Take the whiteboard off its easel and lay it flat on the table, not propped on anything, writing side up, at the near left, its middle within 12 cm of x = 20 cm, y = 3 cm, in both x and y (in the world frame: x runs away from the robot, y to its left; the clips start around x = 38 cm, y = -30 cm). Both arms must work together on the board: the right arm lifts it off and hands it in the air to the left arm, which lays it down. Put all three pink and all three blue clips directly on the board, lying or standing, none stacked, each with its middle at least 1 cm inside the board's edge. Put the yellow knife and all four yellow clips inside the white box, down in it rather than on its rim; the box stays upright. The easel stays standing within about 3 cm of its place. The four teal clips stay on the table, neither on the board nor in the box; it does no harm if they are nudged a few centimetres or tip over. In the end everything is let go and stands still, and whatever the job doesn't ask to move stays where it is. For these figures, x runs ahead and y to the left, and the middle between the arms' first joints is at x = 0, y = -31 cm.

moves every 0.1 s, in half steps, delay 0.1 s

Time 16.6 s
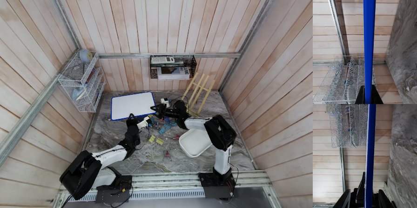C551 R488670375402500521500600499044 L458670367476504597503600497006

R522508499
R551508492
R577506485
R595498486 L490512492491492495496
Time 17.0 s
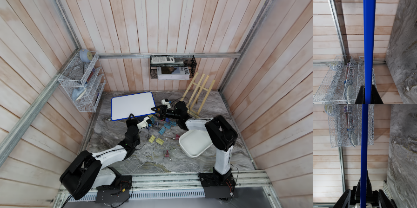C551 R492671374402501521501600498044 L458670367476504597503600497006

R598494484 L480528485484484490496
R574494484 L471542474478474479496
R552500483499494503500 L467546465473466470496
R526504489498494501500 L468542457474462468496
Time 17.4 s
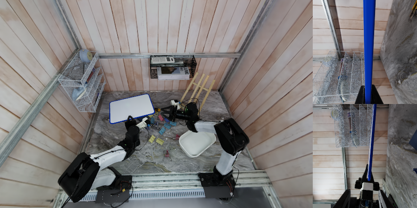C551 R506670373403500524500600498044 L454674365470512595510599491006

R514508492496496500500 L466538454477458469496
R506508493 L457536449479456479496
R505506496 L450536443477456488496
R505506498 L444526440478456501496
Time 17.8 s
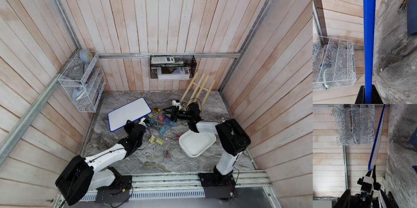C551 R508670371402499522499600499044 L451680360458528587529594484006

R506508499 L442518439478456510496
R504506498 L438512436477456517496
R504504500 L433508434477458521496
R503502501 L430504428476456520496
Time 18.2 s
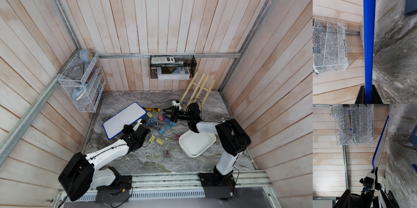C551 R508670371402500521499600497044 L446684353444538574536591480006

L429500425476454520496
L429502420476448515496
L429504416477442512496
L443510427482444508496
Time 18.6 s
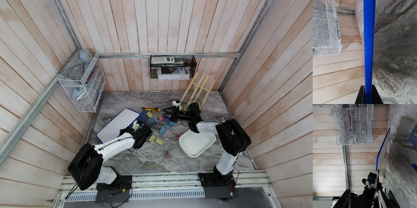C551 R508670371402500521499600497044 L440688346430544556541589480006

L453512440485450507496
L464518459489468509496
L473524475490484511496
L478520479488494517496
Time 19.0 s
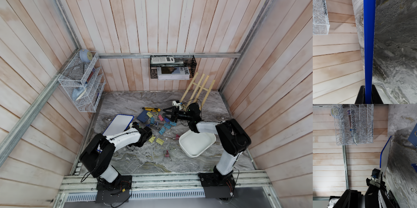C551 R508670371402500521499600497044 L436694340422549539548587487006

L476522476484498518496
L479516477485496516496
L481510478485496511496
L484504479486496508496
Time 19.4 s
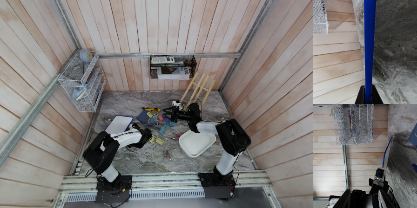C551 R508670371402500521499600497044 L435697340420546538544589486006

L484502479488496508496
L484502479488496508496
L484502479488496508496
L485502481487496506496
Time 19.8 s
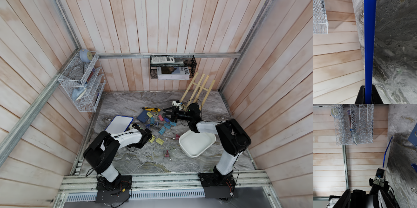C551 R508670371402500521499600497044 L435697340419545538543589486006

L487502482487496506496
L489500485489496505496
L492498488491498504496
L495496494494500505496
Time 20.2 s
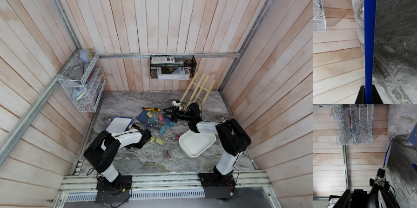C551 R508670371402500521499600497044 L433698338418546535543589484006

L497496497
L498494501
L498494501
L498494501
L498496501
L498496501
L499496503
L499496503
L501496502
L501496502
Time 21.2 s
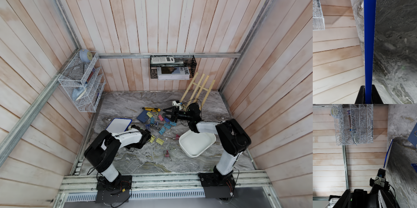C551 R508670371402500521499600497044 L433698337418546533543589483006

L501496502
L501496502
L502496504
L502496504
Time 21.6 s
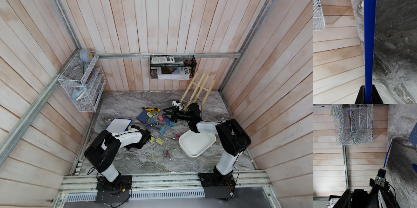C551 R508670371402500521499600497044 L433697337417545533542589482006

L510512502500502489524
L518530501497500479524
L528550498493500466524
L535566495490500454507
L537570494487500447510
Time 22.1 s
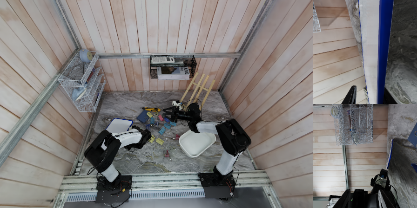C551 R508670371402500521499600497044 L434701337420550532545586478033

L536570497487500442507
L530566499486498445500
L528562498487496447500
L533548496490496458500
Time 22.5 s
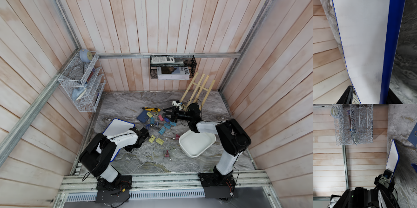C551 R508670371402500521499600497044 L435708335430566527560575472041

L538534492497496469500
L543520489501496478500
L544512487503496483500
L543498483501496488500
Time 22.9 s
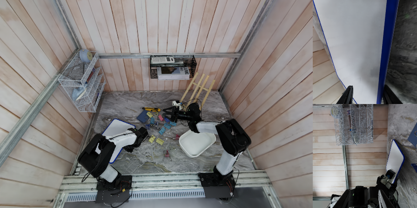C551 R508670371402500521499600497044 L438713333438575522568566468041

L538484483500494491500
L534456489501492488500
L532436492503492488500
L530440498505492487500
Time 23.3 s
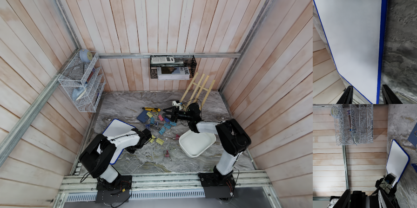C551 R508670371402500521499600497044 L442709331438575522567566466041

L529452502506494484500
L522476499504494485500
L519492498504494485500
L517498499504494485500
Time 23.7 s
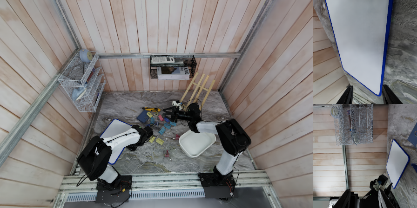C551 R508670371402500521499600497044 L444702332438575522568566467041

L520498500506494484500
L521498502506494484500
L521498504506494484500
L518498505507496486500
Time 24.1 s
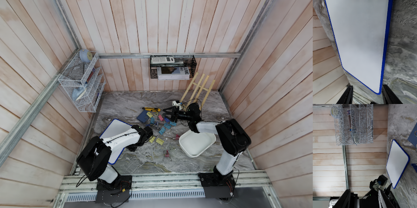C551 R508670371402500521499600497044 L444702331438576522568565467041

L513500505505498491500
L508502503504498494500
L506504504
L504502505
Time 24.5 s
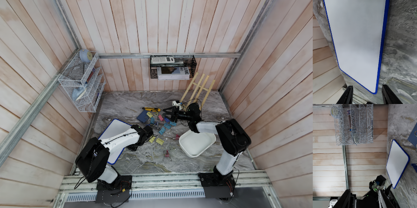C551 R508670371402500521499600497044 L446702331442578522572562470041

L502502504
hold
hold
hold
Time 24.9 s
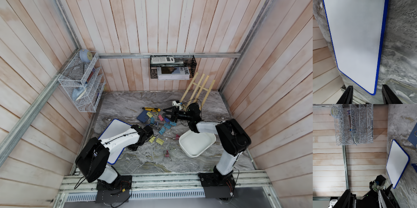C551 R508670371402500521499600497044 L447702331443579522573562471041

hold
R511500504503506497500 L506502504491508500522
R521498508504512494500 L515504509481516497522
R562508511504532480500 L542504536462536489512
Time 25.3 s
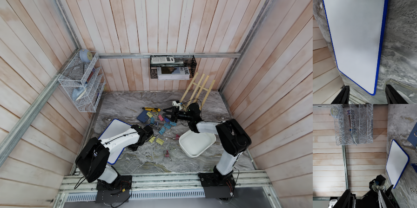C551 R509670371402501522500600497044 L447702332443579523573561470056

R599516519506548469500 L566506560445554481500
R639536516505560452500 L592506592434578470500
R661554517501566438500 L607506612430596461500
R670576507490562430500 L617506623437612454500
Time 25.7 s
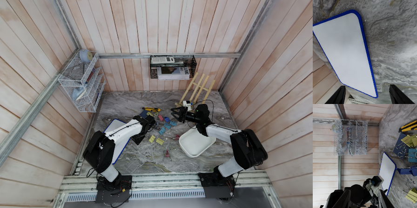C551 R525669372411511544513599501044 L458700344457589517569544442062

R671592495481558423500 L618506627446622448500
R671600480471548421500 L616506626460630446500
R671602467463542418500 L614504626473636444500
R673592455457532419500 L607506621490634448500
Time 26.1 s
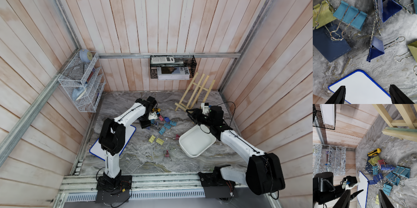C551 R553674372438539568544589490044 L476699370488598513534516407062

R672572449455524419500 L601506617503632448500
R672554438451516421500 L581508597509612457500
R668546425447508425500 L566508582514592463500
R662540412438500429500 L542512549509562476500
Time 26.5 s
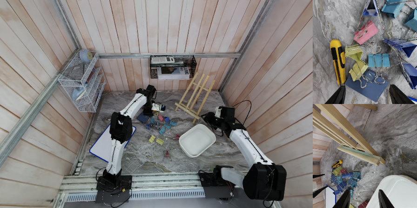C551 R577682367467566568567567468044 L489698390515598515488517402062

R660540406429494435500 L525514526503540483500
R651544401423488445500 L514516507498524490500
R645542398420484455500 L509518500495514494500
R617534410429482468500 L504520498493510494500
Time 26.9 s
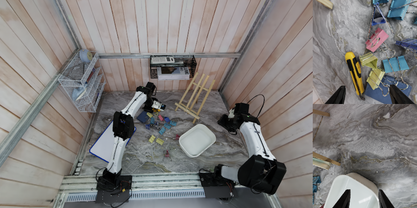C551 R607685356498590544583526450044 L494697397526595517467525409062

R593524425438484480500 L504520498493506494500
R557516452458486490500 L504520498493506494500
R531510471472492497500 L504520498493506494500
R511506482485496500500 L502518499496504495500
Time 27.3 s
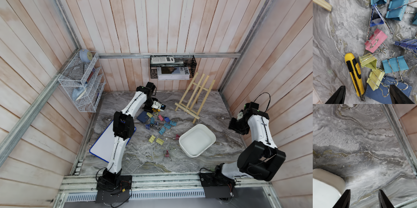C551 R622688348507597522587505450044 L494697397527595516465525410062

R502504490488498503500 L502512499
R501504493490500502500 L502504499
R500504496493500503500 L501504497
R500504496493502503500 L499504498
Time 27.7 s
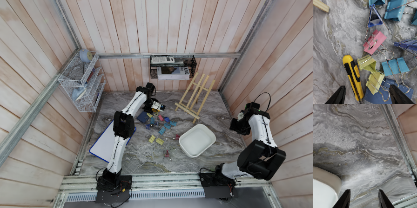C551 R623688347508598519588502452044 L494699396529595513464523410062

R500504496493502503500
R500504496493502503500
R501504497 L500496500
L501494502
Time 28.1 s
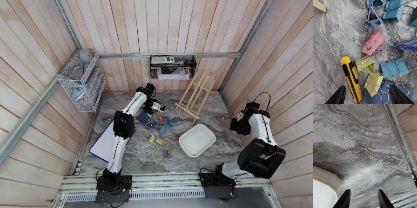C551 R623688347507598516588502452044 L494700396529595512464522410062

L500492500
L500490500
L500490500
L500492500
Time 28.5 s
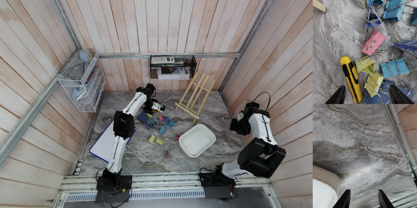C551 R623688346507599515588501452044 L494701396529595512464522410062

L503476516516498497495
L508462532531496495495
L513472534545494497500
L518482536556492499500
L519518529547490501500
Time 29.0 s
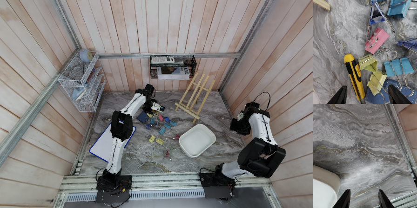C551 R623688346507599515588501452044 L493700396529593521465531412058

L529544526538492502500
L529546531527494501500
L519540527516496502500
L517520532513496499500
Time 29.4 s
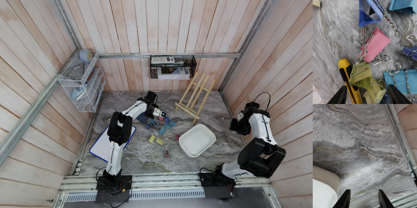C551 R623688346507599515588501452044 L496708396527591532465541416058

L514524527507496501500
L510532517
L508536514
L509528511
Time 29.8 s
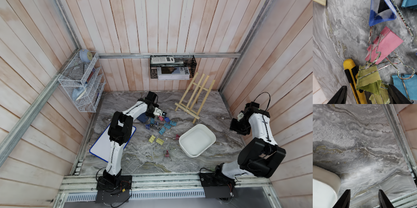C551 R623688346507599515588501452044 L497709398528589536465544417058

L509520511
L509518511
L509518509
L509518509
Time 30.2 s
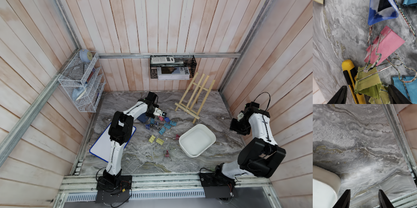C551 R623688346507599515588501452044 L497710398528589536466544417058

L508514507
L505506506
L503496507
L501494506
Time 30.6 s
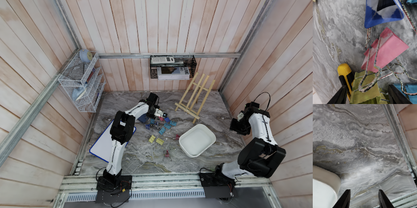C551 R623688346507599515588501452044 L498713399526590535466543416058

L500494504
hold
hold
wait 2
L499500498500500500460
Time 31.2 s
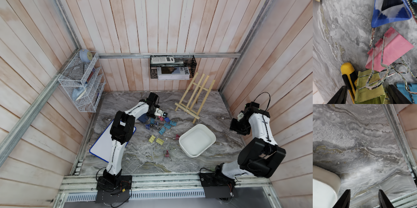C551 R623688346507599515588501452044 L498713400526589537466544417058

L500500500500500500460
L499500498500500500461
L498504495498500501471
L498504495498500501471
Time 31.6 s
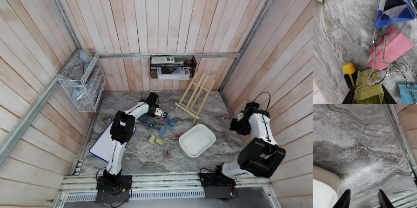C551 R623688346507599515588501452044 L498712400527589537466545417031

L498504495498500501471
L498502495
L498500495
L496492495
L495482494
L495464494
L494448492
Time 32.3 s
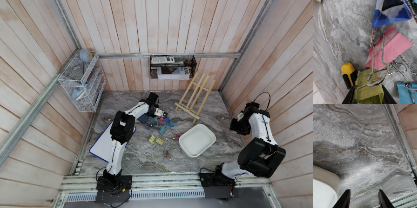C551 R623688346507599515588501452044 L498712400526589537466544417031

L493430490
L493412494
L495398498507500497490
L496392500509500496490
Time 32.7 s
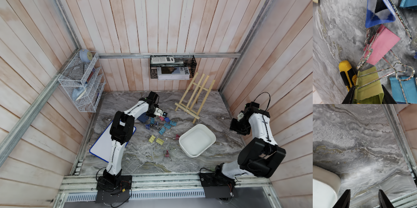C551 R623688346507599515588501452044 L497709397525591533466540415031

L497408499507500497490
L497426497505500498490
L497446497
L497456497
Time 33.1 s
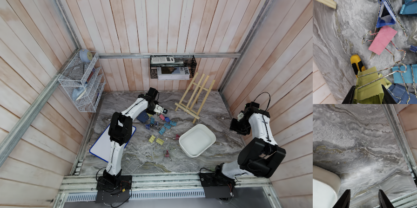C551 R623688346507599515588501452044 L497701397525591534466541415031

L498456501507502497490
L500456504509502496490
L502456505509502496490
L502454505509502496490
